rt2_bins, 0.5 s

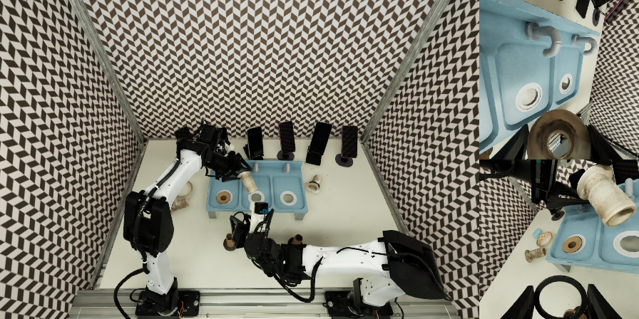R 211 72 186, 84 46 -30, 30 -84 -45, 48. L 380 61 206, 11 -75 -66, 5 -65 75, 56. Camera -117 67 892, 63 1 -78, 0 -100 -1

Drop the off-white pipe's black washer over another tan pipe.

0 126 140 118 108 158 132 167 152 163 137 153 88 133 151
